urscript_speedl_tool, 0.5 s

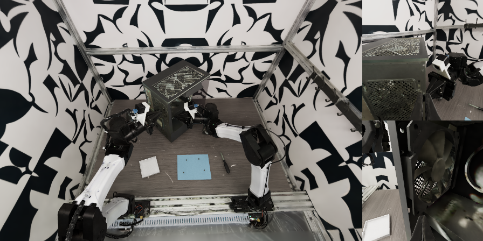R -17 646 503, -100 0 7, 7 -1 100, 0. L -97 538 437, 73 -2 68, 68 2 -73, 5. Camera 887, 1 80 60, 100 -1 0

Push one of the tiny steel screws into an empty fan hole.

speedl(in_tool([0.000, 0.000, -0.001, 0.00, 0.00, 0.00]), a=5) # right
rq_move(255) # right
speedl(in_tool([0.000, -0.006, 0.029, 0.01, 0.01, 0.00]), a=5) # left
rq_move(255) # left
